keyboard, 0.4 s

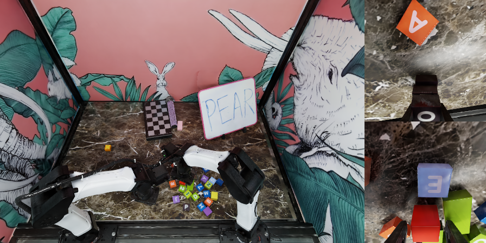R 23 879 356, 0 100 -1, 92 0 -38, 45. L -129 859 260, 0 100 -1, 98 0 -22, 28. Camera 910, 2 78 63, 100 -2 0

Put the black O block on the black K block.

R> a1 e1 x26 L> z26
